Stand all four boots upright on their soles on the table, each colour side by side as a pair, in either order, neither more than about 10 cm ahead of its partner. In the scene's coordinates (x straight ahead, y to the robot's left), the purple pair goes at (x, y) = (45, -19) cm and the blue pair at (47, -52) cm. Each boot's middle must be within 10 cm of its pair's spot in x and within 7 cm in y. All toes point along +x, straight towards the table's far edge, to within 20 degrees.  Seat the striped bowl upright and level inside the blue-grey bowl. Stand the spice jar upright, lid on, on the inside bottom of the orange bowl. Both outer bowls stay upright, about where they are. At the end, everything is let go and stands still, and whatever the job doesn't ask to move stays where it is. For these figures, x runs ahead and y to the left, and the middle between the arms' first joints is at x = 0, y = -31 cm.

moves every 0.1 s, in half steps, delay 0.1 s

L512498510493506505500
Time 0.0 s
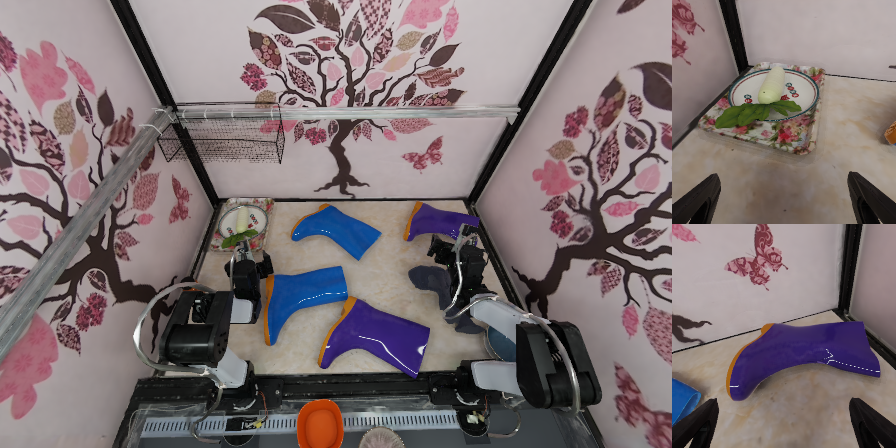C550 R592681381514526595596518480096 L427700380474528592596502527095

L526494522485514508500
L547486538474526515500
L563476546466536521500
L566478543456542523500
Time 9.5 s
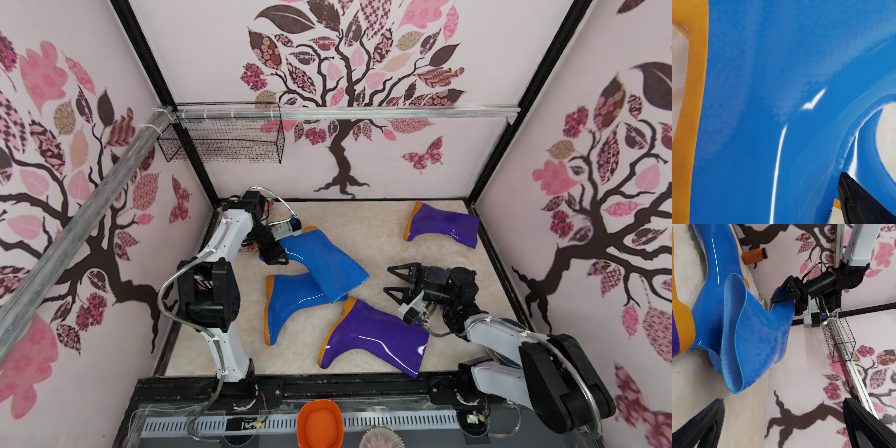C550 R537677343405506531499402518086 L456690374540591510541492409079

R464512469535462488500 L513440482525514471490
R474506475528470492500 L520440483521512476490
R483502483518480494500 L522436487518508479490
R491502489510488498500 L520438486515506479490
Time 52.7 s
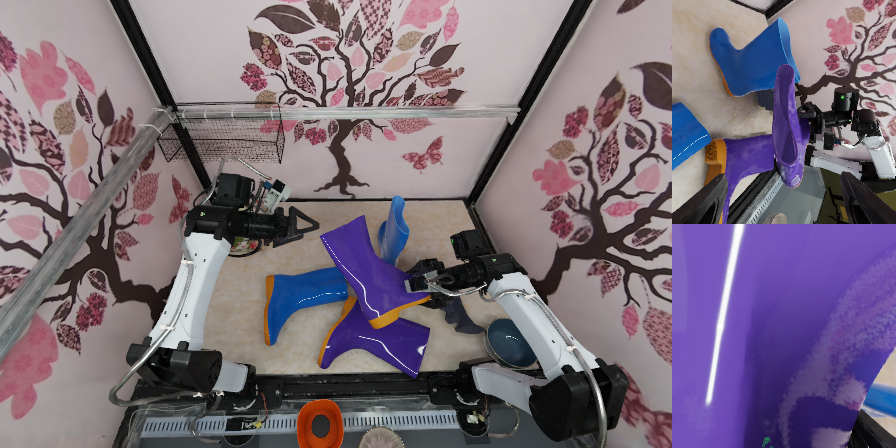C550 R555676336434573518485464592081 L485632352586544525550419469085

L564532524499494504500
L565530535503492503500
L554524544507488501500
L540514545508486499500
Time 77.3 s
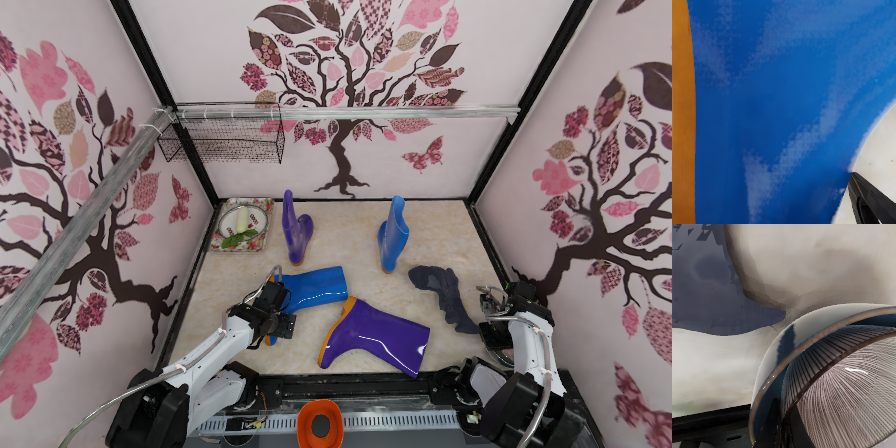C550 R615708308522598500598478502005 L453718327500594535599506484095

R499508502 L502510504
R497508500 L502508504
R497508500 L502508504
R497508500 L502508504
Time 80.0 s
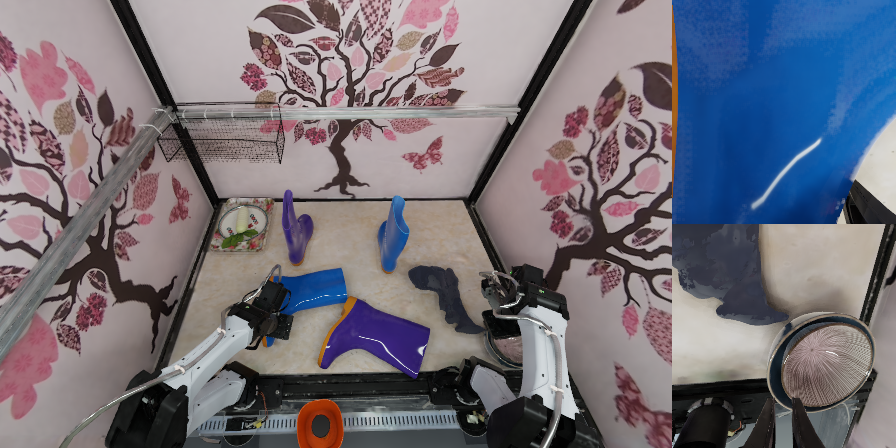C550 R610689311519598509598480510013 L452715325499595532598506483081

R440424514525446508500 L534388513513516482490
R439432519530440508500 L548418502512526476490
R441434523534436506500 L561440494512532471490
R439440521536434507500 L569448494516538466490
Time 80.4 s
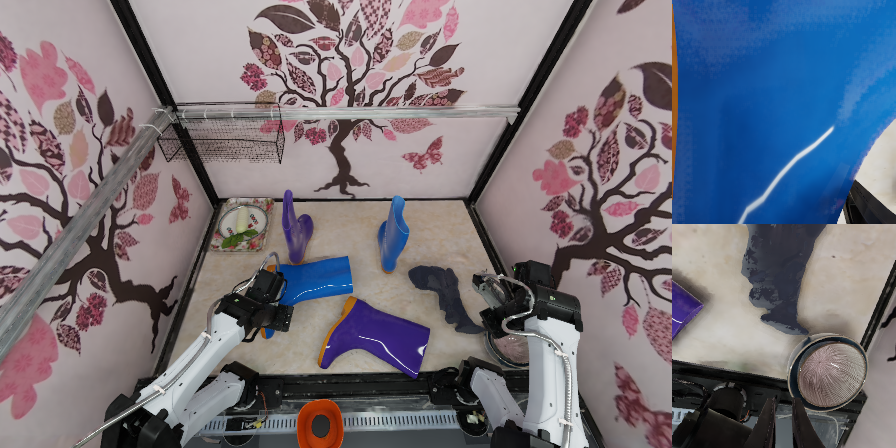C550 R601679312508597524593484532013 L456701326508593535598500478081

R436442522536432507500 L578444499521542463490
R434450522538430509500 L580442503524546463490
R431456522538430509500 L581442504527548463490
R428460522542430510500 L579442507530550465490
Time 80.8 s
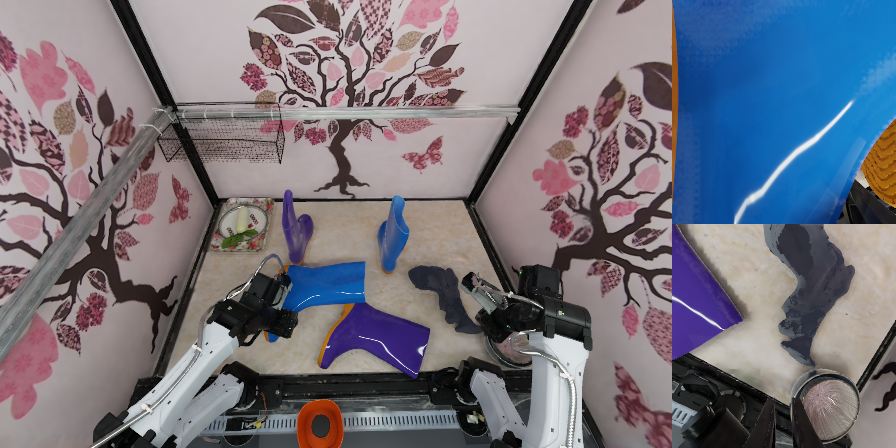C550 R592672314491592539580483558013 L464697323526590535592488462081

R427462524543430511500 L576442507533552465490
R430464526548432512500 L559448514533554473490
R431468528551434512500 L545456521534556482490
R431470528555434510500 L525468532528556492490
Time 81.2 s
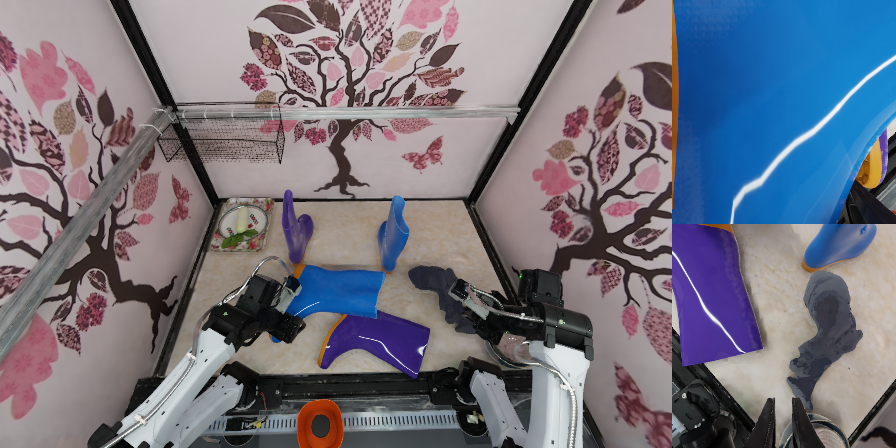C550 R582669315469583547559478578013 L470694321543584533580482442081

R433468529556434509500 L511478539521556500490
R432464526557434507500 L506478545513556500490
R434462525557436507500 L508470546508558497490
R436460519560438507500 L512464550505560488490
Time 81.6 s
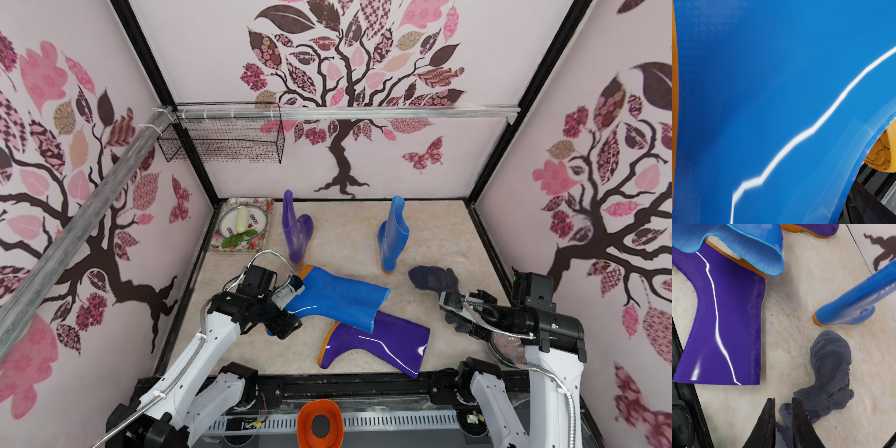C550 R572667317448570549534464587013 L467697325544587523568485428081

R437460515562438508500 L517464551501562480490
R438458510562440508500 L520474560498562475490
R438458505562440508500 L523482565496560468490
R437458496563440510500 L526486562499554465490
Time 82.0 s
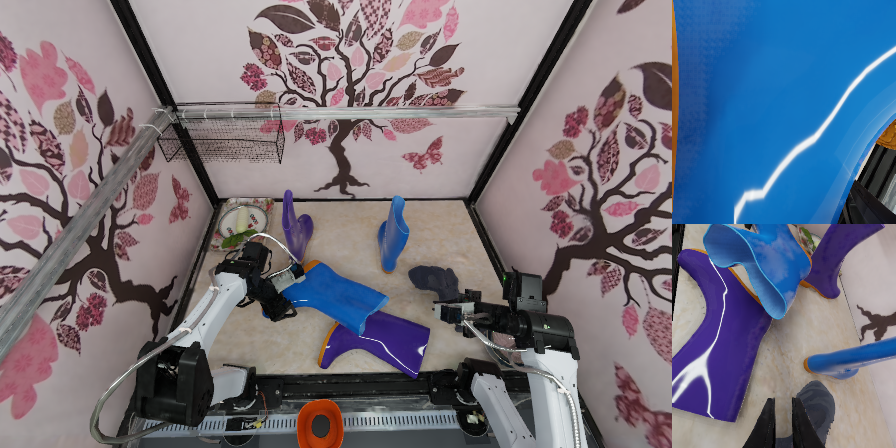C550 R563665318430555545510445583013 L465697335548588506550479416081

R438460492562442511500 L527488555501546462490
R440464487560442513500 L527484539504536464490
R439464485560442513500 L529480525503528466490
R435470481560442513500 L528474511502518470490
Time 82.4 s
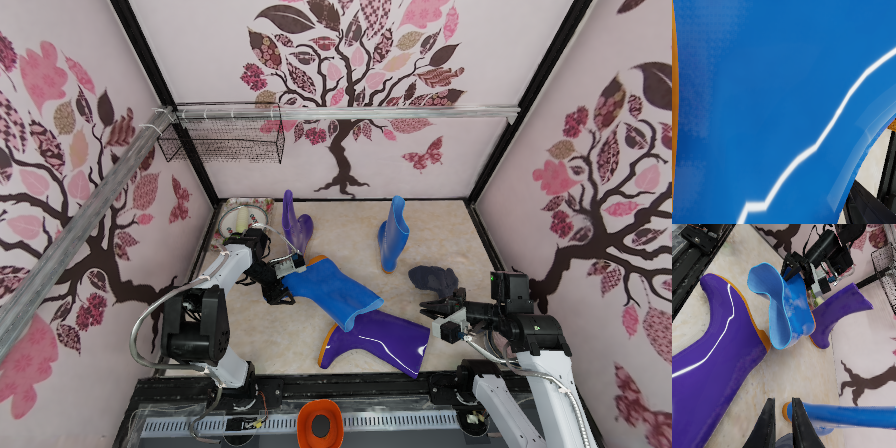C550 R553662316415541531490428568013 L465701345554584494531474409081

R427476477559444514500 L528468501499512473490
R427484490548460512500 L527466497500506476490
R431488506538480509500 L525468495498504477490
R445484527528498508500 L525470495498502477490
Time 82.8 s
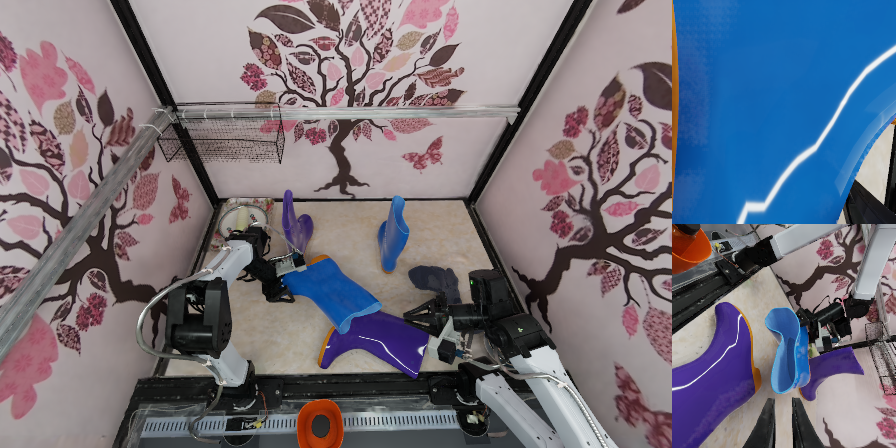C550 R542663310406532509476415547013 L465701346555583492525474407081

R457482537520512507500 L525470495498502477490
R475478542516518506500 L524472497497500479490
R487480536512516505500 L520478499497500482490
R494482532510514504500 L517484499499500486490
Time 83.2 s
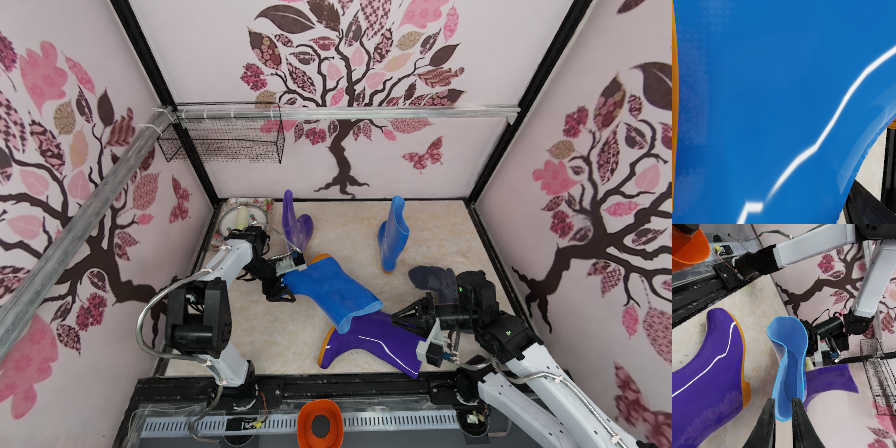C550 R536664310405530507475412541013 L466699346559580491523473406081

R498484527507512504500 L513492498498500490490
R499486523507512504500 L507498498
R499486520507510504500
R498488517507508504500
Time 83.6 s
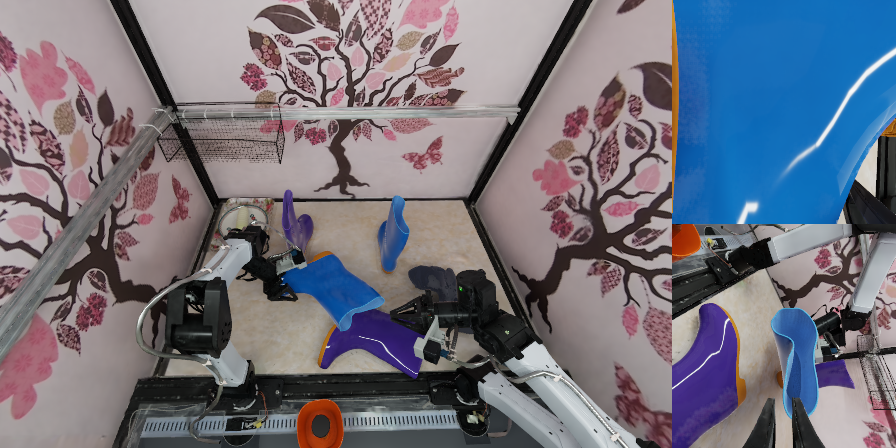C550 R535663312405529510477412541013 L468697346564577491521471407081

R499492510506506502500
R500496506
hold
hold
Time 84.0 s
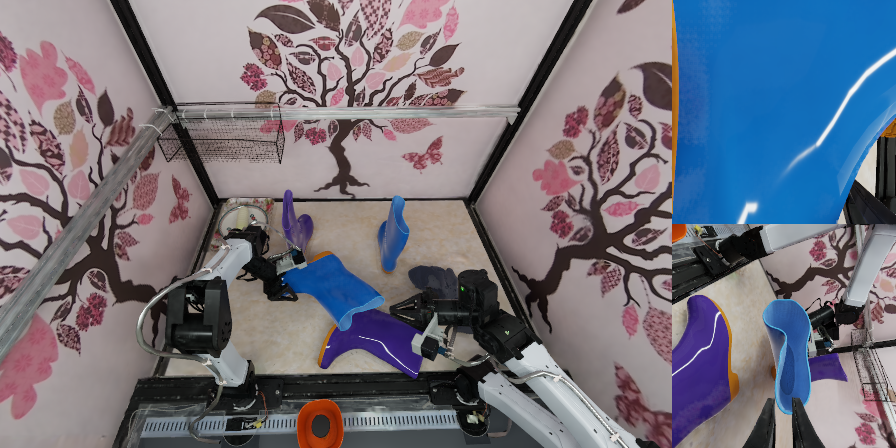C550 R535662314405528515480410539013 L468697346564576490521471407081

hold
hold
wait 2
R494500498498498499540
R487500497498498499540
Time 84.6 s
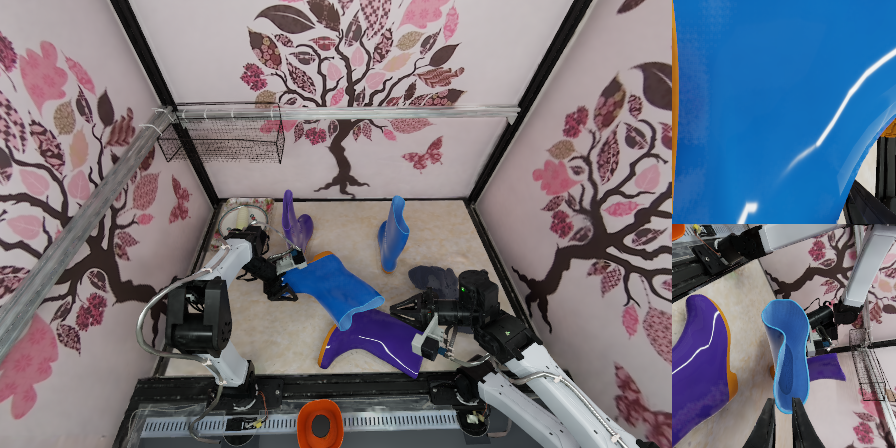C550 R535662314405528515480410539022 L468697346564576490521471407081

R483498498500500497540
R482496506500504497533
R482496511500506497525
R481492513500506497509
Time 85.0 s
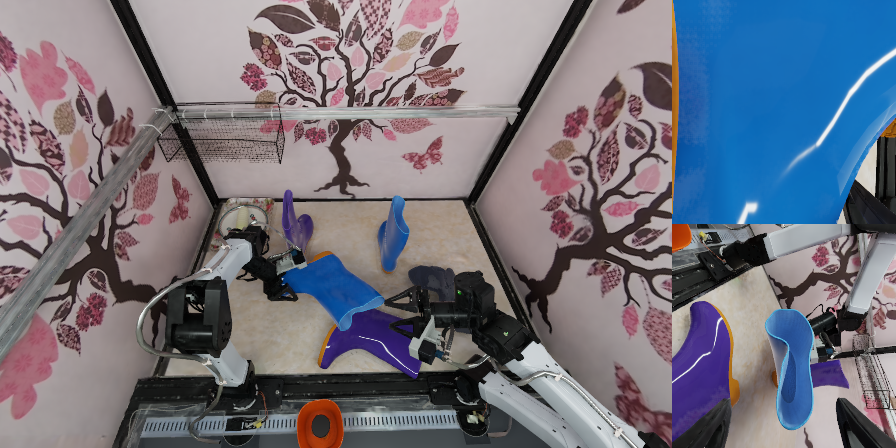C550 R533662312405529512478411539080 L468697346564576490521471407081

R480490514500506497500
R480486514501506498500
R480480514503508500500
R481474513504508501500
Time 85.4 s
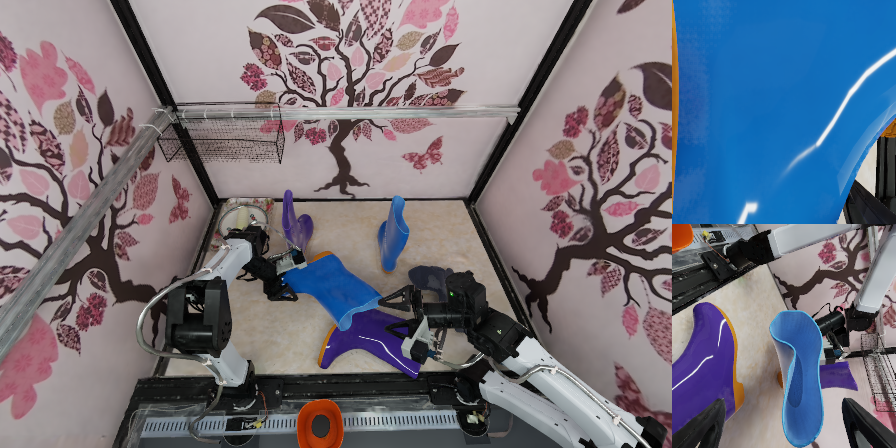C550 R530664312406532512475412541085 L468697346564576490521471407081

R459480517505506504500
R439490524505506504500
R430496526505506504500
R440496530505510507500
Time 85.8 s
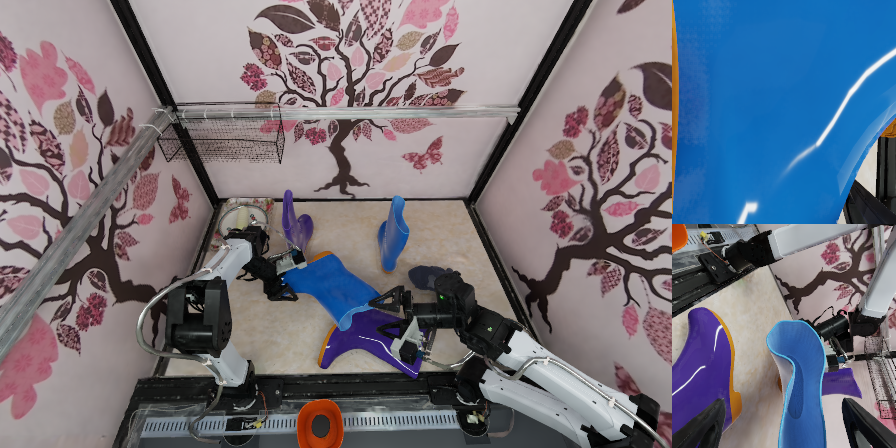C550 R523665312407534511473413541085 L468697346564576490521471407081

R451488529508510509500
R461486527508510509500
R465488522506508508500
R467492519505506507500
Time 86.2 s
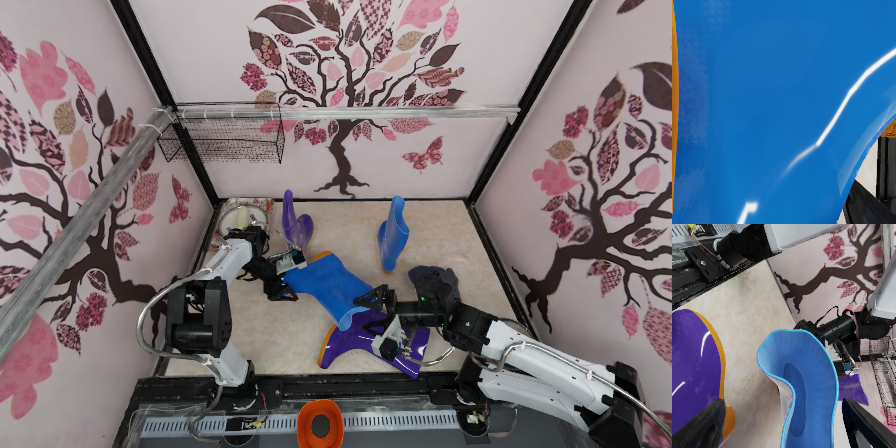C550 R515668315407535512473413542085 L468697346564576491521471407081

R473492516503504505500
R477492514503504505500
R478490513503504505500
R478490513503504505500
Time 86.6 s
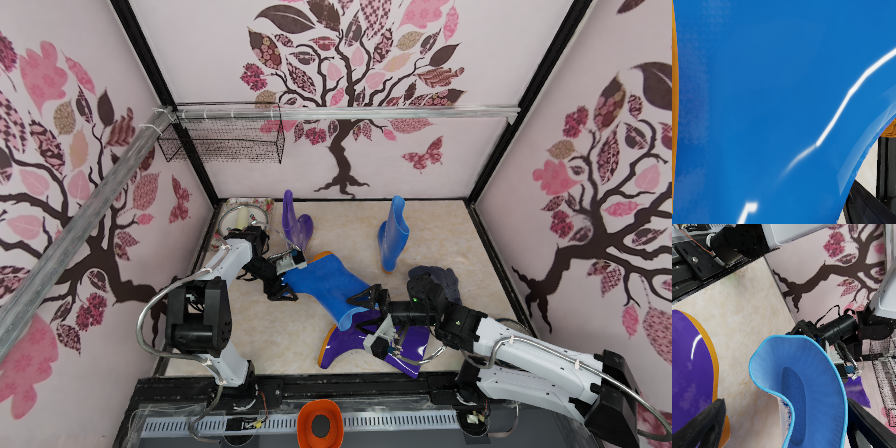C550 R512669316407534514474413542085 L468697346564576491521471407081

R478492513503502505500
R484490513503502505500
R487486510503502505500
R491486508 L503498497
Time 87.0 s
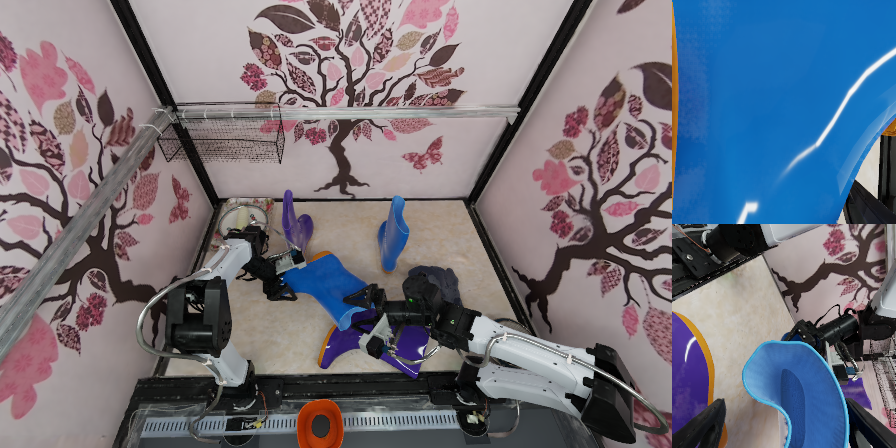C550 R510670317407534514475413542085 L467697346563577491522471407081

R492486506 L503498497
R493488508 L503496497
R495488506 L503496497
R495488506 L503498497
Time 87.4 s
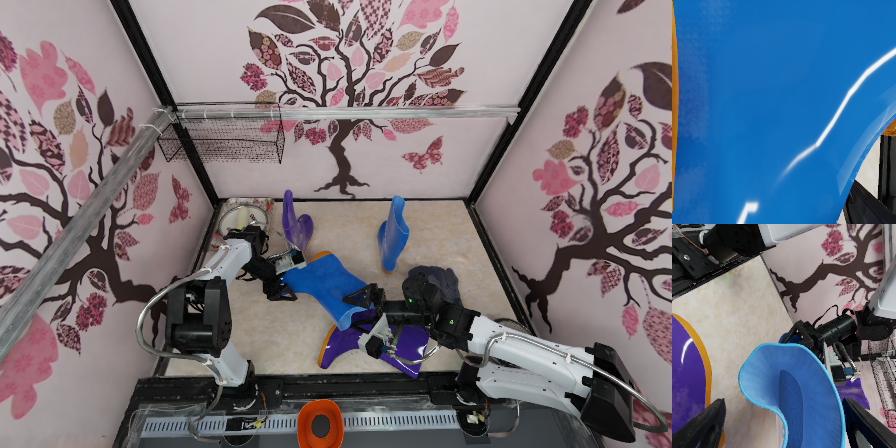C550 R509669317407533515475412542085 L467697346563577491522471407081

R495490506 L503498497
R495490503 L503498497
R496490502 L504498498
R497490500 L504498498
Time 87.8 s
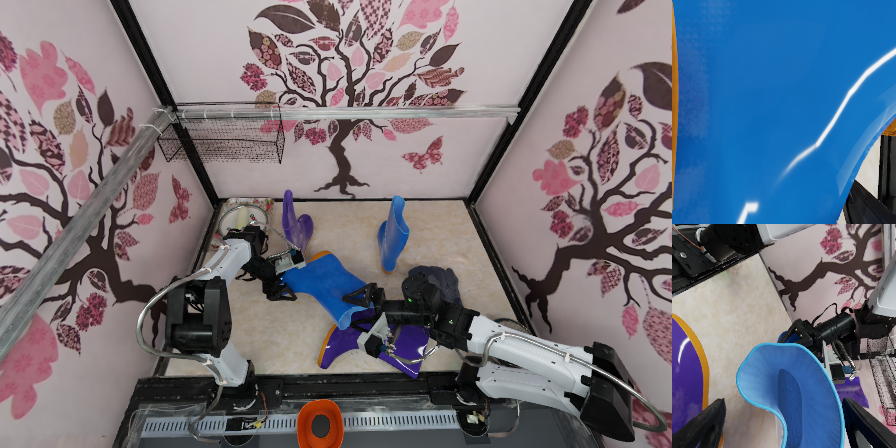C550 R509669317407533515476412542085 L467697346563577491522471407081

R497492500 L505498497
R498494499 L504498498
L504498498
L504498498
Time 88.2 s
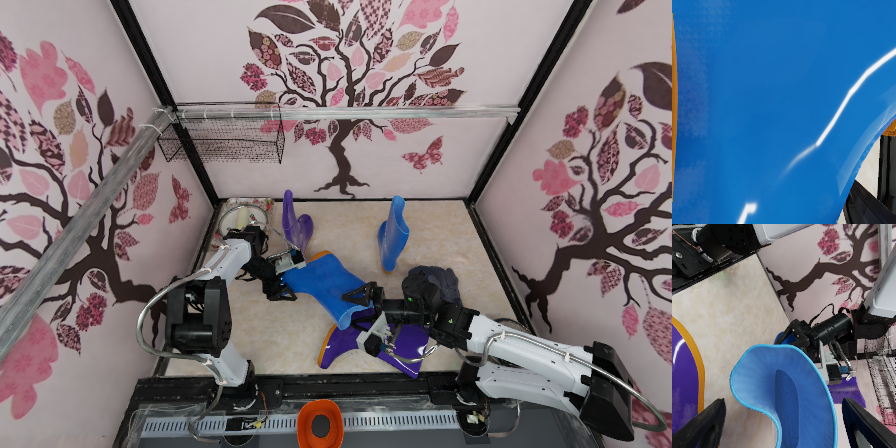C550 R509668318407532516477412541085 L467697346563577491522471407081

L504498498
L504498498
L504498498
R501500498500500500460 L503498500
R501500498500500500460 L503498500
R503506497500500497460 L503496500
R499496502500500503460 L506494502
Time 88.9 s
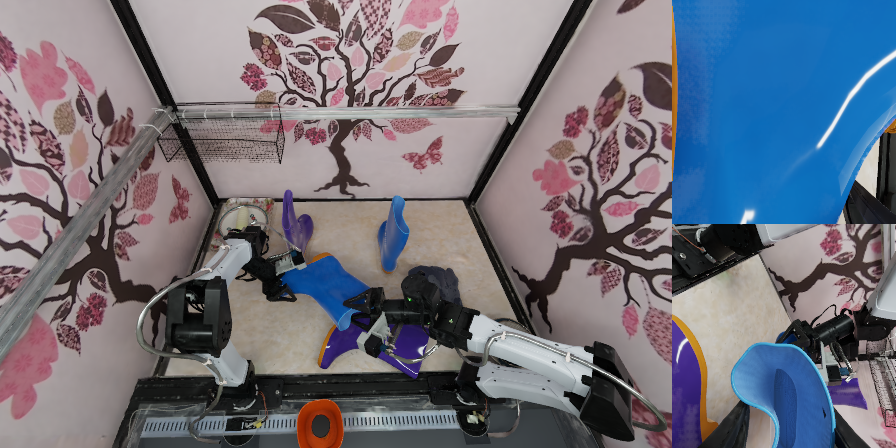C550 R509668317407533515475412541050 L467698346562578490522471407081

R500496503500500503460 L506494502
R500496503500500503460 L506494502
L506494502
L506494502
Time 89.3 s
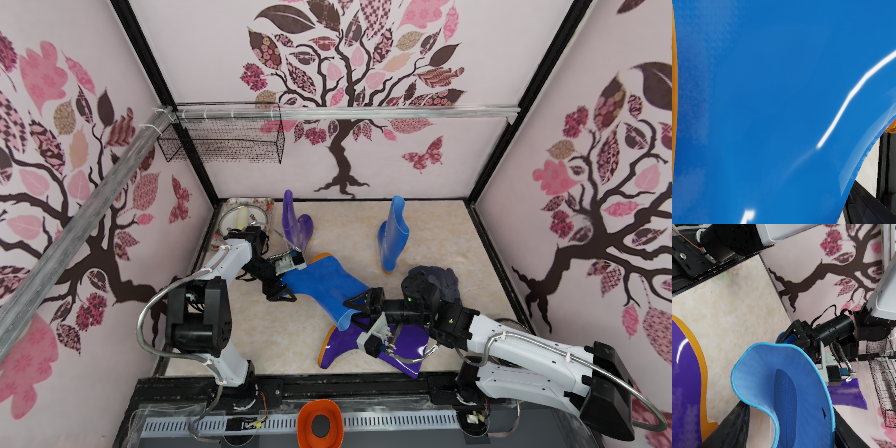C550 R509668317407533515475412541050 L467698346562578490522471407081

L506494502
L506494502
L506494502
L506494502
L505494504
L505494504
L506494502
L506494502
L505494504
L503494503
L505494504
L504494501501498496516
L504494501501498496516
L504494501501498496514
R499490502507500501460 L483510501501500511500
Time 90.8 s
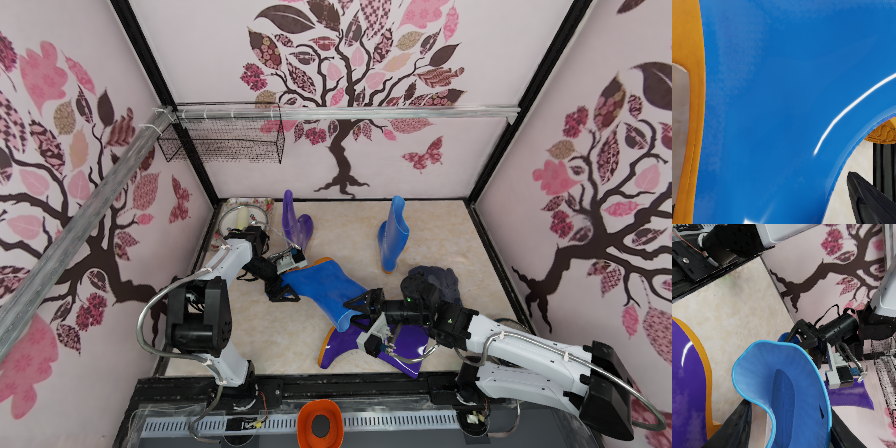C550 R509670317407534513475414545047 L471695346569572491520469407095

R499486504511502502460 L470522501500500521500
R500486506511502502460 L469524499500500524500
R501486508511502502490 L469524499500500524500
R501486508511502502490 L469524499500500524500
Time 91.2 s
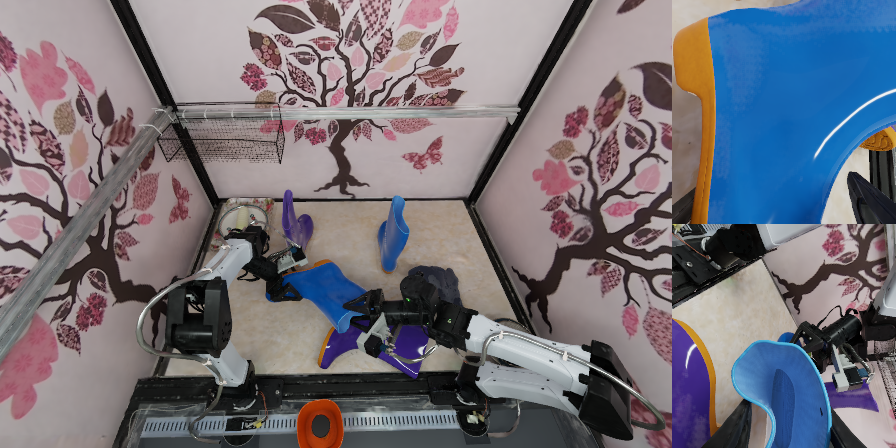C550 R509670316407534513475414545047 L472694346571570491519469407095

R500486506509502502490 L459510502500500521500
R499486504506502502490 L453492502499500520500
R500486503 L441466504500500516500
R500486503 L432452502498502514500
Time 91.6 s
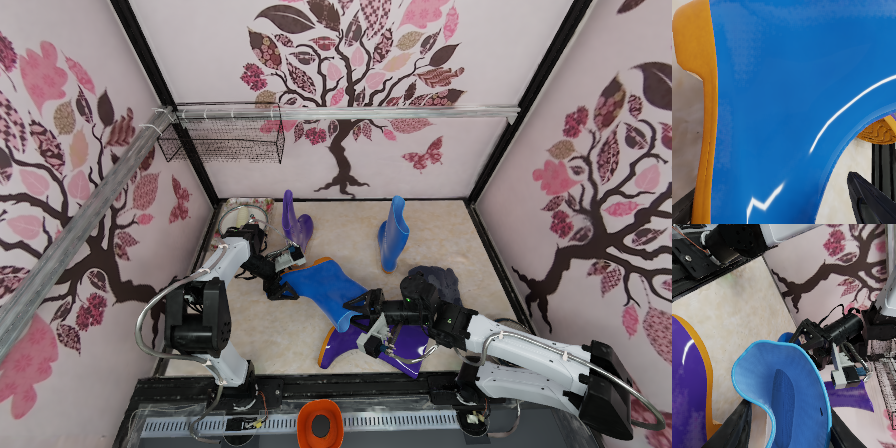C550 R509670317407534514475413542047 L468693347568573493521471407095

R500486500 L441464494497504513500
R498488499 L446470486492506512500
R497490497 L453480481488508511500
R497492497 L453480484488508511500
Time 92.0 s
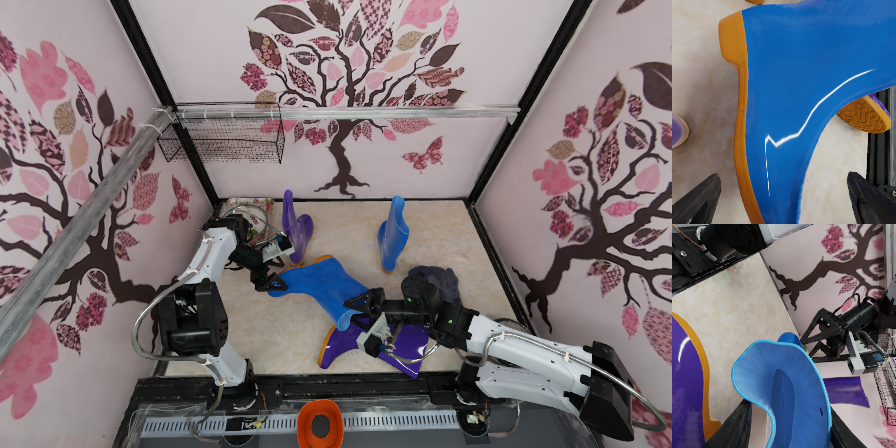C550 R509669318407533516476412542047 L461683350567574496523474406095

R498494499 L456488486488506511500
L468504485487506510500
L473508485489504509500
R498502496 L476508488494500510500
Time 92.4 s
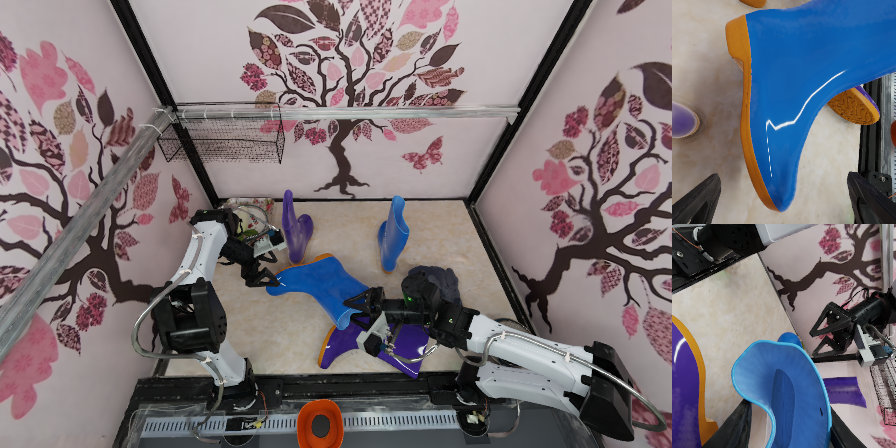C550 R509668318407533516476412541047 L457677350567574496523475406095

R498502496 L475504492495498512500
L476500495500498513500
L476496495501496514500
L475492492502496513500
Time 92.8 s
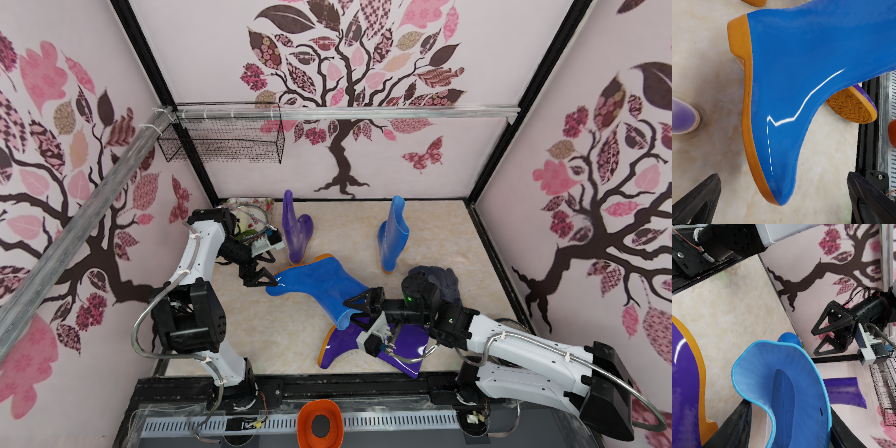C550 R509668318407533515476412541047 L456676349566575497524475406095

L475492492502496513500
L478498495500496513500
L481506494498498511500
L483510496495498512500
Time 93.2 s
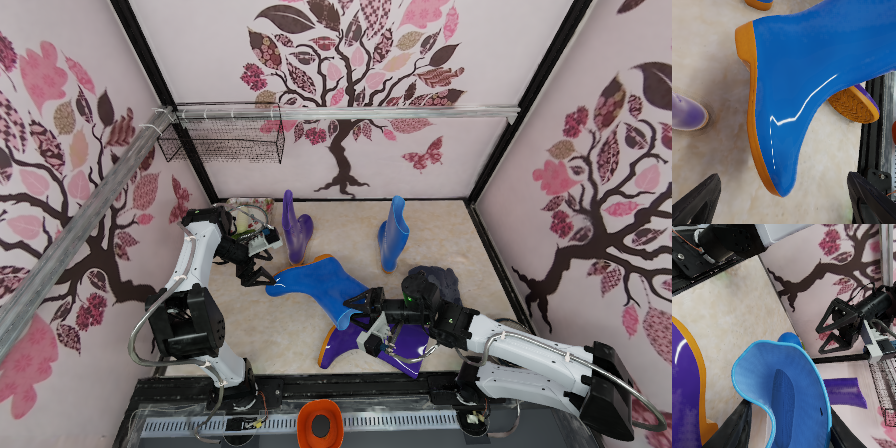C550 R509668317407532515476412541047 L455674349566575501526478406095

L484512494495498512500
L484512494495498512500
L484512494496500510500
L485510495496500507500
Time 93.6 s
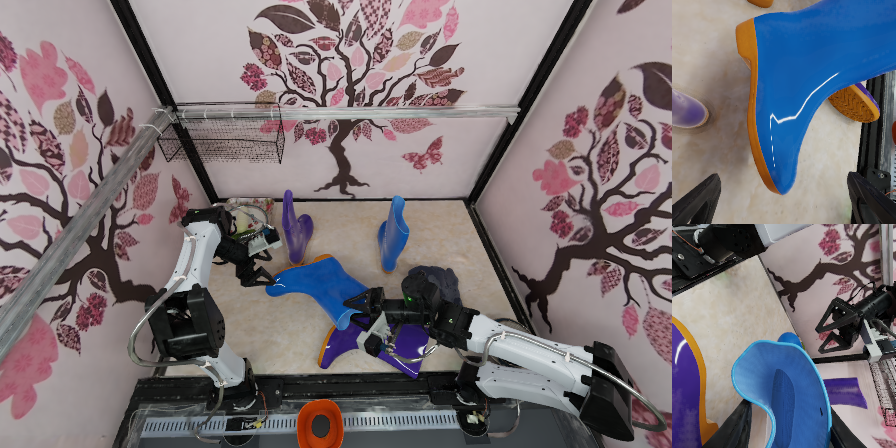C550 R509668317407532515476412542047 L454674349564576501527478406095

L490508496498500506500
L494504498
hold
hold
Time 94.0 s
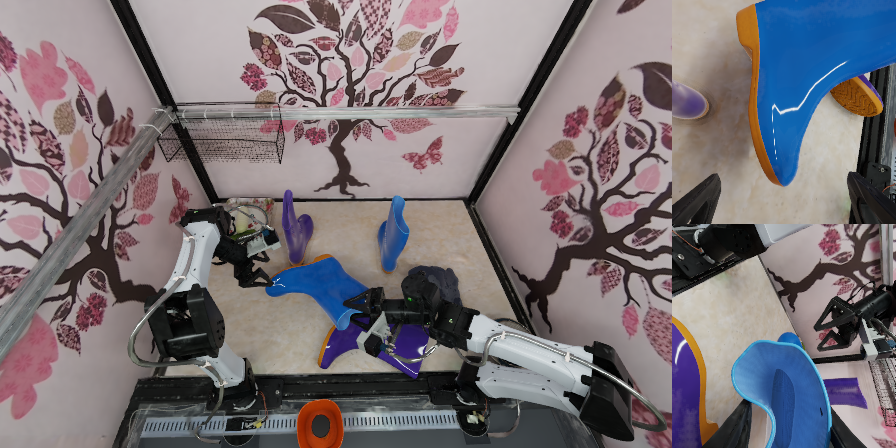C550 R509668317407532515476412542047 L452675349562579500528478406095

hold
hold
R518484497509502505490 L500486500507492501500
R536468494518504510490 L497472500517486504500
R558450492528508516490 L497462500523480507500
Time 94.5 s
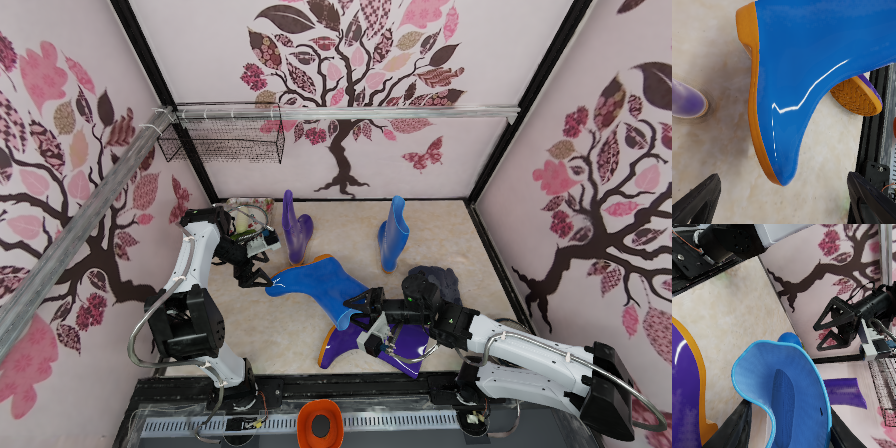C550 R509667317406531515477411541047 L452674348561579501529479407095

R573448492534512519490 L497462500526476507500
R561474500526514509490 L498476506520480504500
R559484514522520505490 L498484509517478504500
R560488523519524503490 L501484511519478503500
